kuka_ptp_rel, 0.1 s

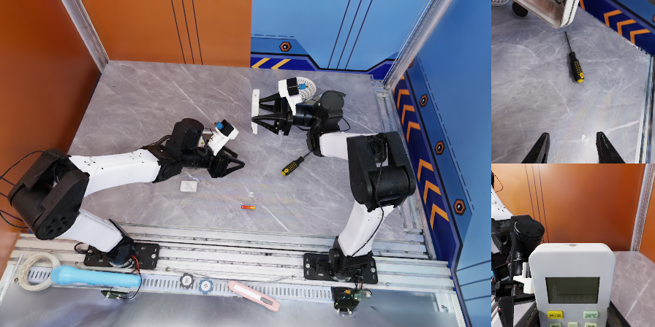R joints 14 106 53 68 -76 17, 346 -51 250, 0 100 6, 100 0 -1, 52. L joints -38 84 41 9 28 -3, 263 2 124, 28 -81 -51, -82 -48 32, 43. Camera -162 -40 842, 50 2 -86, 6 -100 1

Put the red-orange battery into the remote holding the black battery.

R: GRIP(11.6)
L: PTP_REL {A1 -2.11, A2 0.04, A3 1.33, A4 -4.12, A5 -3.23, A6 -2.92}
L: GRIP(45.1)
